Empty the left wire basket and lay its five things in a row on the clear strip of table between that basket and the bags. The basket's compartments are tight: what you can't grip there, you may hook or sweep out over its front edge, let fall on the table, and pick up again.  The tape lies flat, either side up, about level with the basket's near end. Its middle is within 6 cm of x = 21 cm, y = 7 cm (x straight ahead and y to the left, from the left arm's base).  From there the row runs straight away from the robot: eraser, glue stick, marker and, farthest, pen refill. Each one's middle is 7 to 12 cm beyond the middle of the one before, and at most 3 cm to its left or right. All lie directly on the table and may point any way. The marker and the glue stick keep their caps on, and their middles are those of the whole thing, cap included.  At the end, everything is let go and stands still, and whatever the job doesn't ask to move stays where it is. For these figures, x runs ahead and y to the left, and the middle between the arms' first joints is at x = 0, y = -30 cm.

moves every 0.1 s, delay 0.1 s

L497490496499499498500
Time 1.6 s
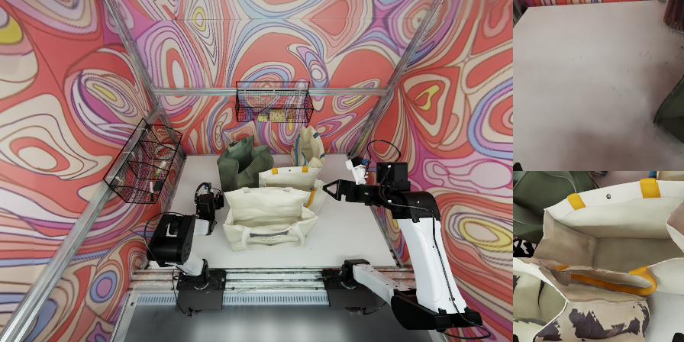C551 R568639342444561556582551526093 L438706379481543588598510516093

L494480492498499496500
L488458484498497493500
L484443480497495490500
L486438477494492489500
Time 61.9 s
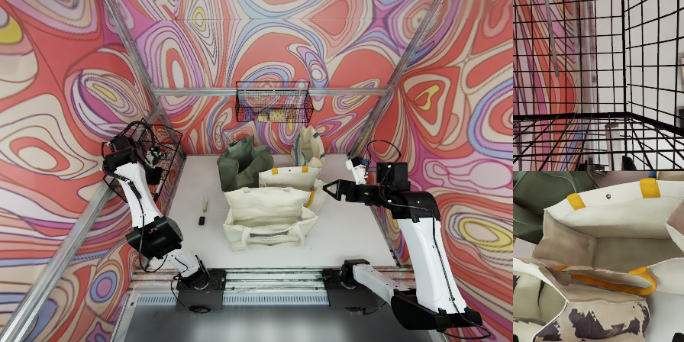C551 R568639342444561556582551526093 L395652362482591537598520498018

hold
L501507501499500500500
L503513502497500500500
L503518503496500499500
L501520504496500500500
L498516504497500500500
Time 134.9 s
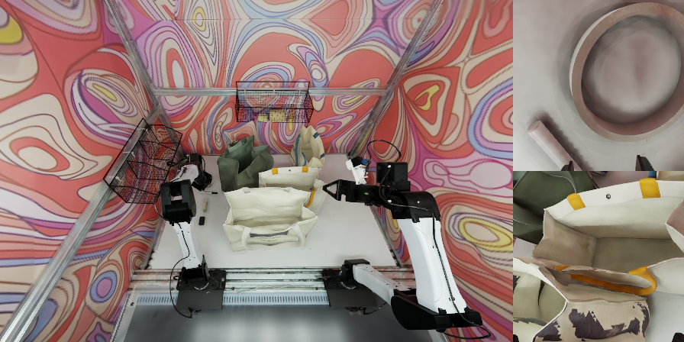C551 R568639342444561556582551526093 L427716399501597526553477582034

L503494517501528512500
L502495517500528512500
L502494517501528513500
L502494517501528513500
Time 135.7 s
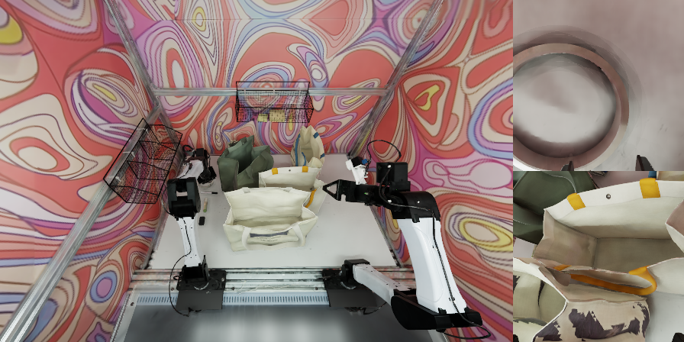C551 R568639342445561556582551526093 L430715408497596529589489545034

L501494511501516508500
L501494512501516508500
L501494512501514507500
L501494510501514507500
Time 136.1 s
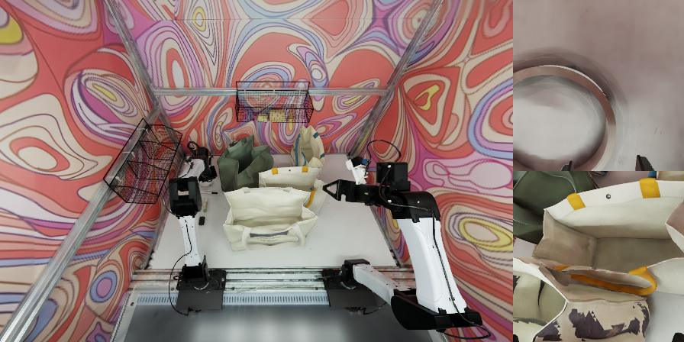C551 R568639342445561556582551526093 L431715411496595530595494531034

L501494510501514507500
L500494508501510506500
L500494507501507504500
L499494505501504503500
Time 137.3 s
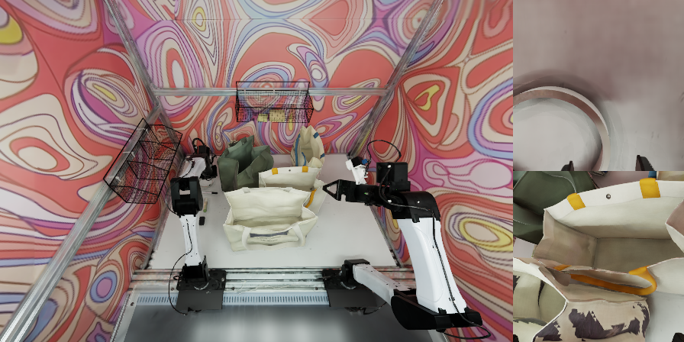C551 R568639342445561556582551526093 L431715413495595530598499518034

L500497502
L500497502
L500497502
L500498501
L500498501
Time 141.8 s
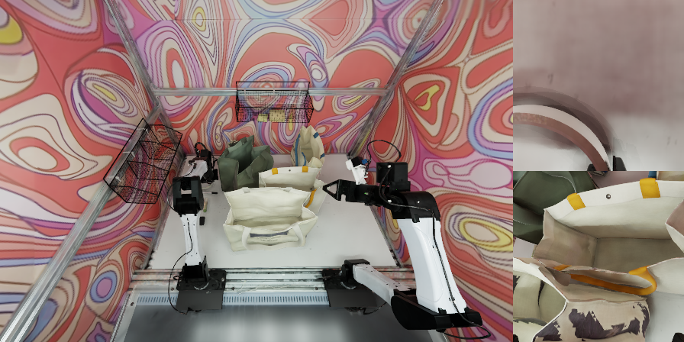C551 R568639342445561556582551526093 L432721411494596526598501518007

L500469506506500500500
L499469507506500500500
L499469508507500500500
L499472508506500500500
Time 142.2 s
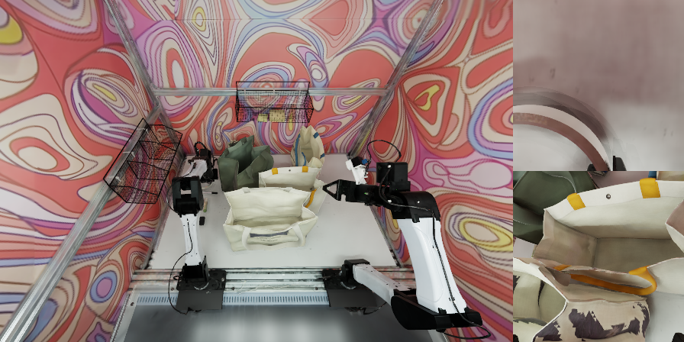C551 R568639342445561556582551526093 L432719410495596526598501518007

L499479507505500500500
L499491504
L500503499
L500507498
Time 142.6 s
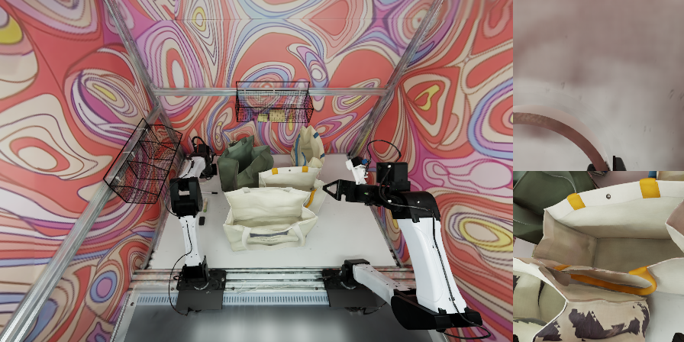C551 R568639342445561556582551526093 L432711413495595532598500518007

L500506498
L500506498
L500506499
L500506499
L500506499
L500506499
L500506499
L500506499
L500500497
L501494495
L502487482499499500500
L503480470500498500500
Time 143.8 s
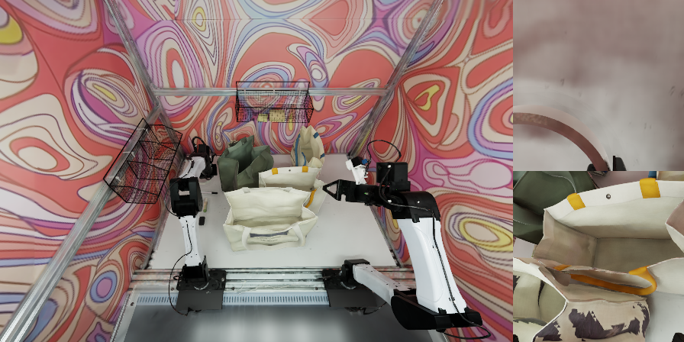C551 R568639342445561556582551526093 L432712412495595531598500518007

L503476459501496501500
L502470460505495501500
L502471464507495501500
L500478478507496501500
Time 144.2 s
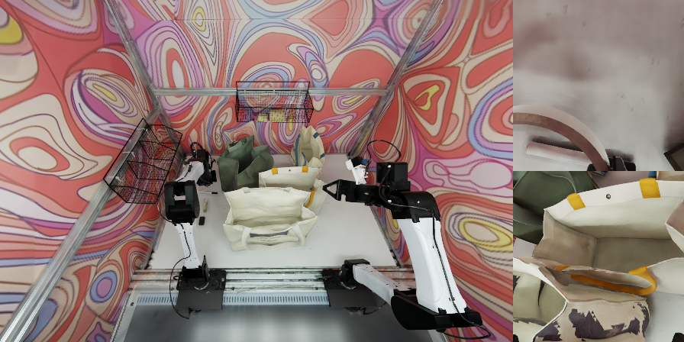C551 R568639342445561556582551526093 L433710397495597526598499520007

L499484478506495502500
L499487475505495502500
L500488463504495502500
L499484475505496502500
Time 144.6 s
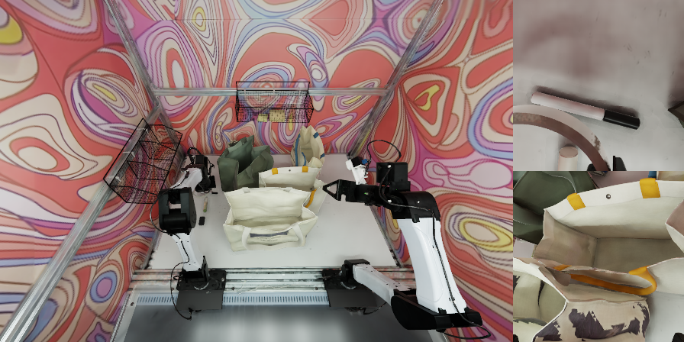C551 R568639342445561556582551526093 L434709386495596526597499523007

L498484476506496502500
L498488474506495502500
L498492462504495502500
L497491473504495502500
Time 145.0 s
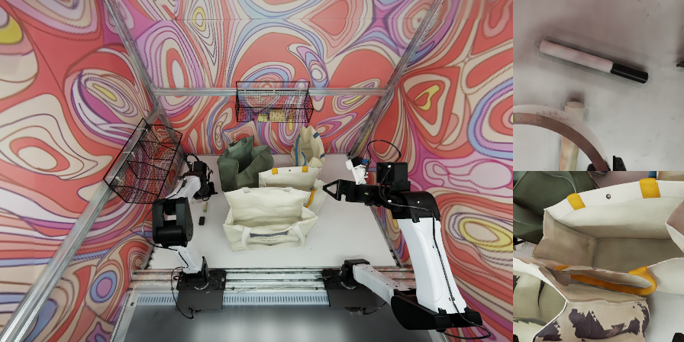C551 R568639342445561556582551526093 L435707375494596527597499526007

L497490475505495503500
L497492472505495503500
L497494460504495502500
L497492472504496502500
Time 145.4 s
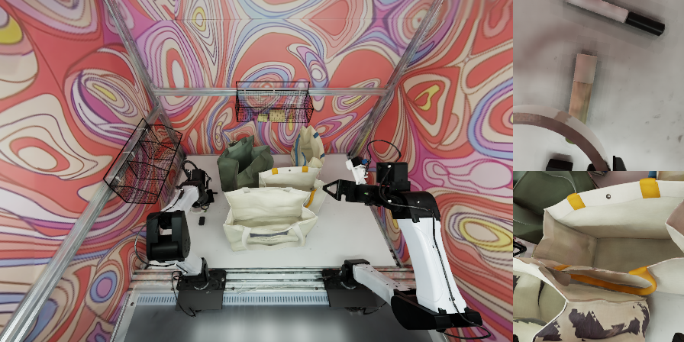C551 R568639342445561556582551526093 L435707364493596527596499529007

L497493473504496502500
L497497469503496502500
L497502458501495502500
L497499470502496502500
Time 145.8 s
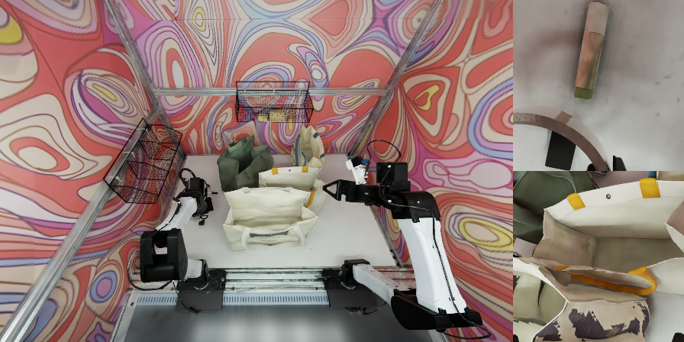C551 R568639342445561556582551526093 L435707353492595529595499530007

L498503472502496502500
L499510469501497502500
L500516461501497502500
L500518464502497502500
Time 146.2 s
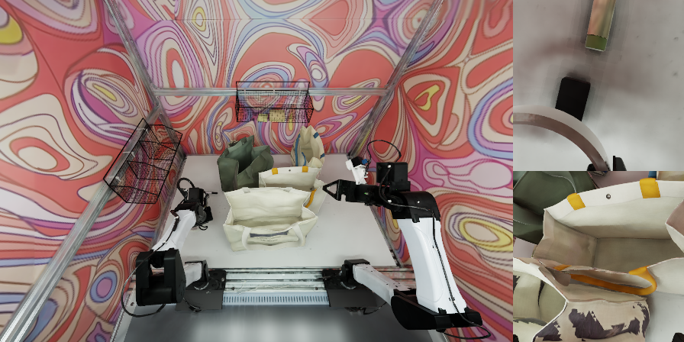C551 R568639342445561556582551526093 L436709342492595529595499532007

L500517471502497502500
L500516479502498502500
L499512486503498502500
L498511493503498502500
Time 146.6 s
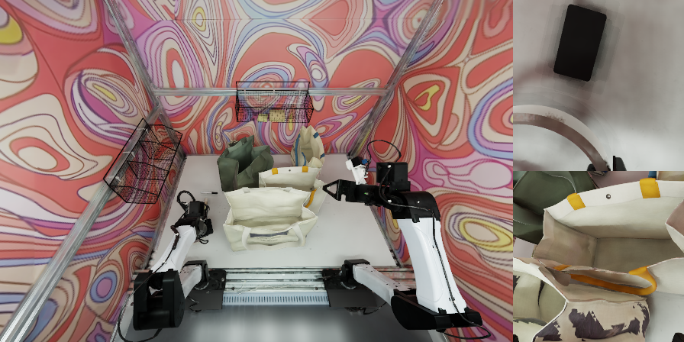C551 R568639342445561556582551526093 L437716331492596527594499533007

L498510498504498502500
L497510501503498502500
L497508502503498503500
L497506503503498503500
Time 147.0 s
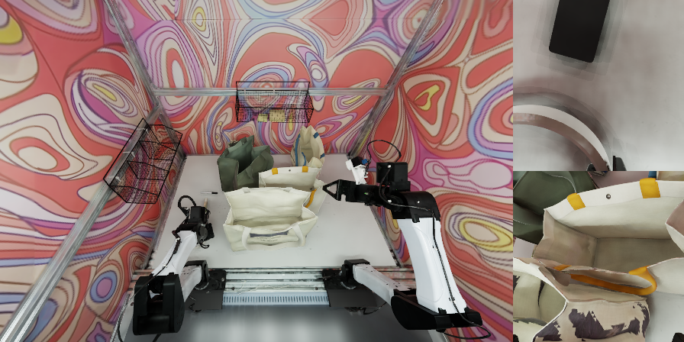C551 R568639342445561556582551526093 L438720329492596527594499534007

L497507503503499502500
L496508502503498502500
L496508502502498502500
L497505503502499502500
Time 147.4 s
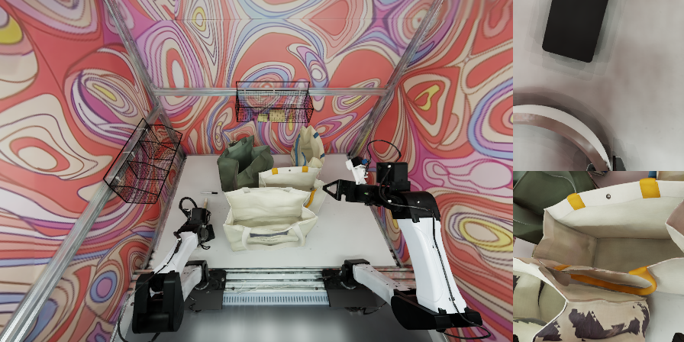C551 R568639342445561556582551526093 L438722328491596528594499534007

L496502504502499502500
L496500503503499502520
L497500502502499502520
L497500501502499502512
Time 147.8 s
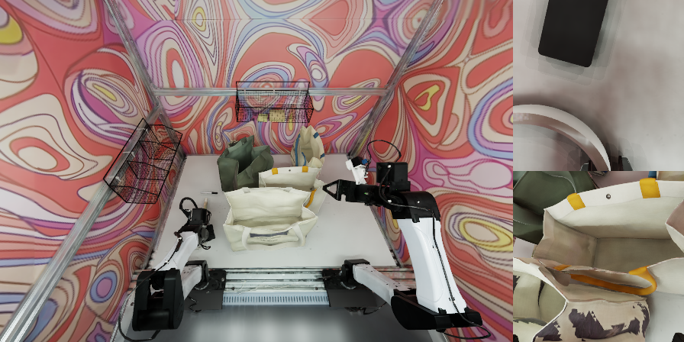C551 R568639342445561556582551526093 L438723329491595529594499534020

L497500501
L497500500
L498499501
L498498501
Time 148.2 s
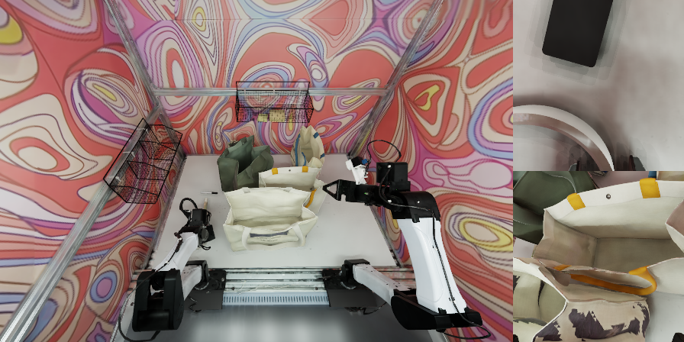C551 R568639342445561556582551526093 L437724329490595530594500534026

hold
hold
hold
hold
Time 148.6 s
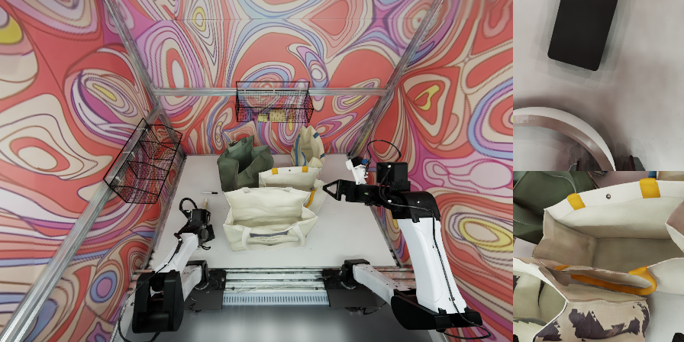C551 R568639342445561556582551526093 L437723329489595531594500534026

hold
L500493499501500500500
L500486499503500500500
L500471500505501500505
L499459502506501500505
L496447511506504501509
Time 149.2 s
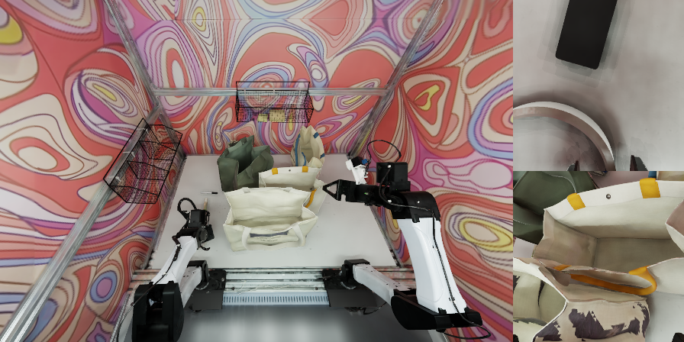C551 R568639342445561556582551526093 L437718330489593535594498534029

L494442517504507501507
L492442522501510502511
L493442525500513502508
L494443527500515502511
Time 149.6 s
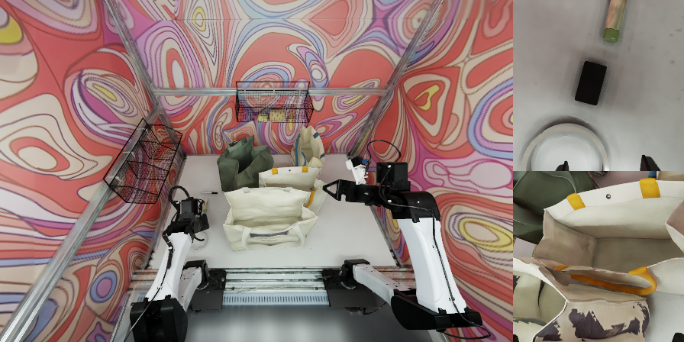C551 R568639342445561556582551526093 L433699337487589544595498532042

L496444527500515502507
L498443528501515501518
L499444529501514501515
L500445530501512501521
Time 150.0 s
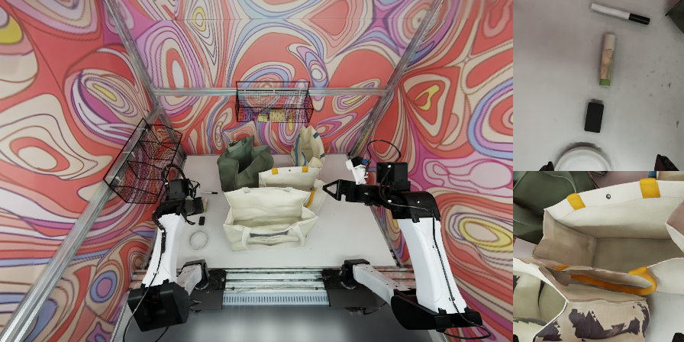C551 R568639342445561556582551526093 L430679348489587548598500522061

L501447530501511501514
L500447530501511500521
L500448529500510500515
L498452528499510502508
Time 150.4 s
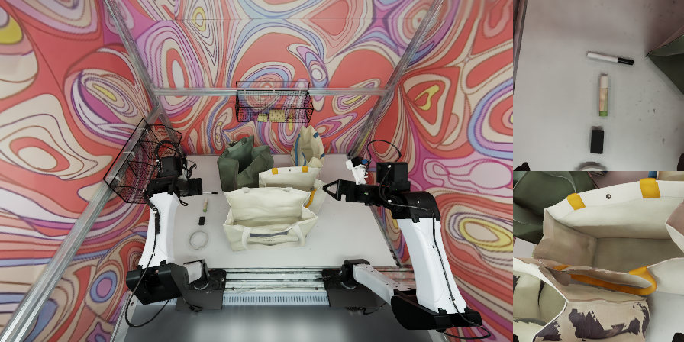C551 R568639342445561556582551526093 L429660360491584553599502514088

L497456526497509504500
L492465525495509506500
L488471525494508507500
L481487524492508508500
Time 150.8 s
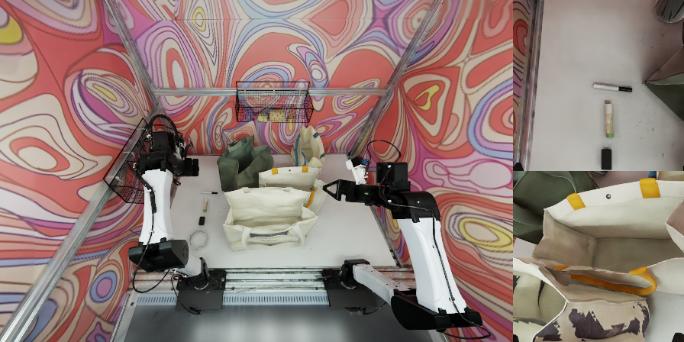C551 R568639342445561556582551526093 L426643371491583555600506507092

L474499524490507508500
L470515521487506507500
L470523520487506506500
L480522510489505504500
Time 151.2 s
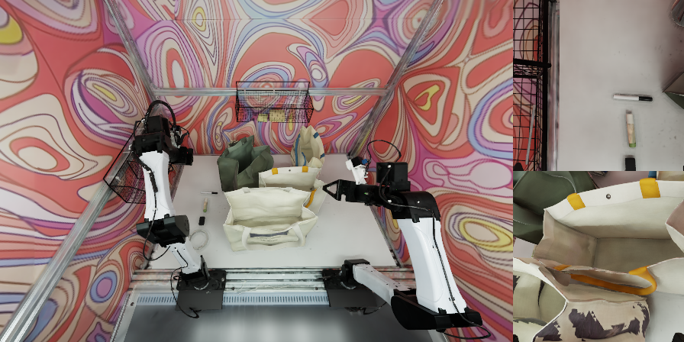C551 R568639342445561556582551526093 L418641381486585550599514503092

L485522506490504504500
L488519504491503503500
L487518506493503503500
L487519505493502502500
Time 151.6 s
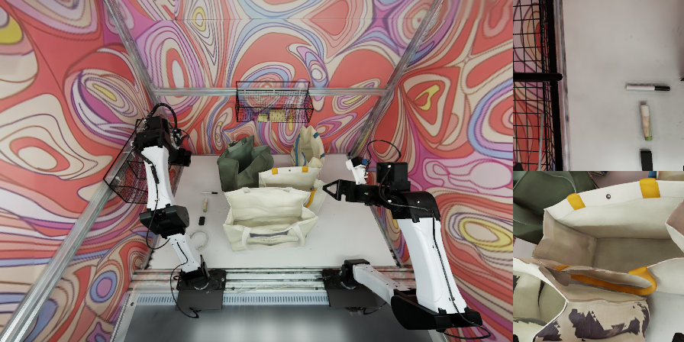C551 R568639342445561556582551526093 L413648383484589542598518499092

L489519503493501501500
L491517502493501501500
L492517502494501500500
L493516502494501500500
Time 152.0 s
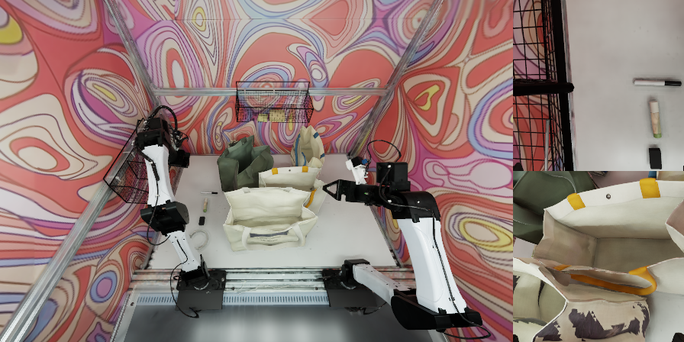C551 R568639342445561556582551526093 L410652384483591537598519498092

L493513501495501500500
L493515501495501500500
L494515501495501500500
L495513501496501500500
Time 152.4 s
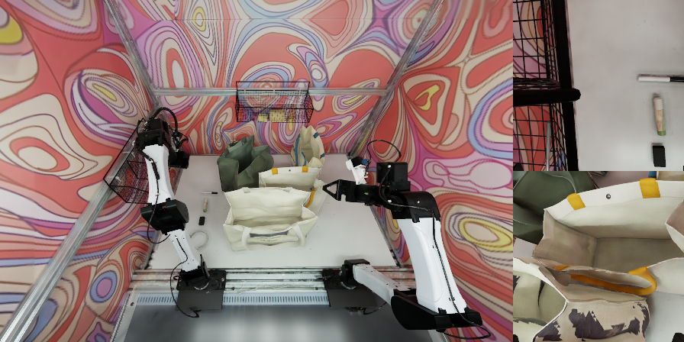C551 R568639342445561556582551526093 L409654384482592534598520498092

L497510502497501500500
L497509502
L497508503
L498507503
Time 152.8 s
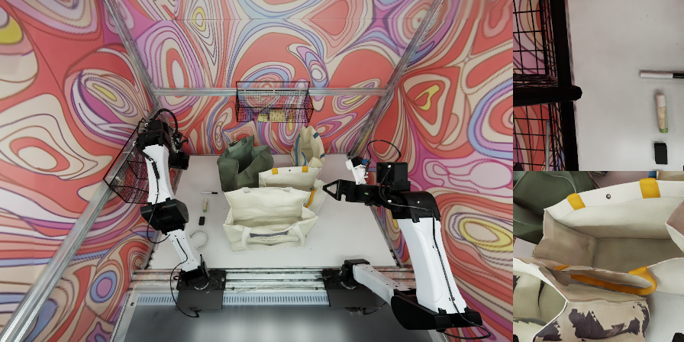C551 R568639342445561556582551526093 L408655383481593533598520498092

L498505503
L499504503
L499503502
hold
